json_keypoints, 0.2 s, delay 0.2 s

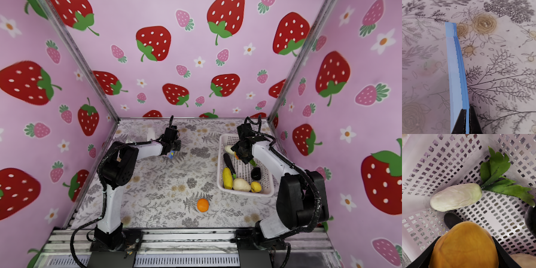R 366 -265 117, 38 -4 -92, -72 -64 -27, 61. L 511 107 17, 65 -9 -76, -15 -99 -1, 3. Camera -51 -55 796, 64 0 -77, -1 -100 0
{"right": {"points": [320.8, -260.5, 228.0, 395.4, -239.4, 127.9, 337.3, -291.5, 106.3]}, "left": {"points": [433.4, 118.0, 107.3, 509.5, 95.7, 16.5, 513.0, 118.8, 16.7]}}

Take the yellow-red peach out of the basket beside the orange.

{"right": {"points": [315.8, -260.0, 262.6, 389.0, -240.1, 162.8, 337.5, -287.1, 142.1]}, "left": {"points": [433.2, 118.2, 107.2, 509.5, 97.6, 16.4, 512.4, 117.3, 16.6]}}
